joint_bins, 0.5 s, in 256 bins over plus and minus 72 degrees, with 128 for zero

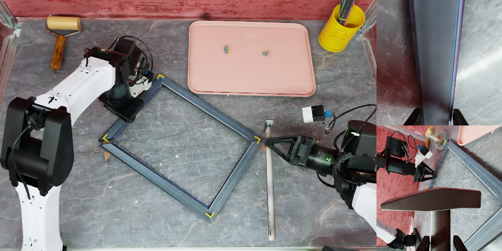R joints -8 74 26 4 -64 30, 277 -193 130, 44 84 -32, 15 -42 -89, 20. L joints -18 128 99 -62 1 18, 400 173 21, -2 0 -100, -59 -81 1, 30. Camera 15 13 836, 40 -1 -92, 0 -100 1

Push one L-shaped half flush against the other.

128 128 128 128 128 128 0 128 128 129 126 127 128 67
